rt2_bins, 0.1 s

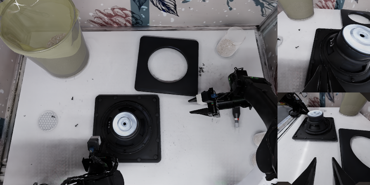R 335 -193 98, -5 88 -48, 100 6 0, 41. L 191 149 67, 81 -1 -59, 3 -100 5, 16. Camera 147 2 848, 31 1 -95, 0 -100 -1

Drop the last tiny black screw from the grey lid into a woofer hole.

0 128 128 128 128 128 128 146 130 138 131 121 135 139 215
